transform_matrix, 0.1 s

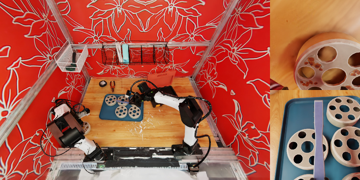R 331 73 136, 13 76 -64, 99 -17 0, 12. L 211 473 61, 0 0 -100, -74 -67 1, 59. Camera -143 45 865, 64 -2 -77, -5 -100 -2
right matrix: 0.110 0.986 0.129 0.331 0.632 -0.169 0.756 0.073 0.767 -0.001 -0.642 0.136; gripper: 0.012
left matrix: 0.673 -0.739 -0.004 0.211 -0.739 -0.673 -0.005 0.473 0.001 0.006 -1.000 0.061; gripper: 0.059

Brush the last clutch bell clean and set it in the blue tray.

right matrix: 0.110 0.986 0.129 0.331 0.632 -0.169 0.756 0.073 0.767 -0.002 -0.641 0.137; gripper: 0.000
left matrix: 0.688 -0.725 -0.003 0.216 -0.725 -0.688 -0.005 0.476 0.002 0.005 -1.000 0.046; gripper: 0.060
